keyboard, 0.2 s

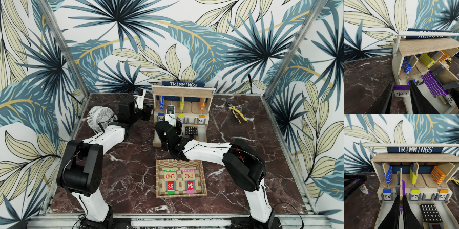R 10 710 551, 5 21 98, 100 0 -5, 4. L -101 701 610, 43 38 82, 90 -17 -40, 31. Camera 879, 2 78 62, 100 -2 0

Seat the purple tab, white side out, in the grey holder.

R> f2 w3 x4 L> x11
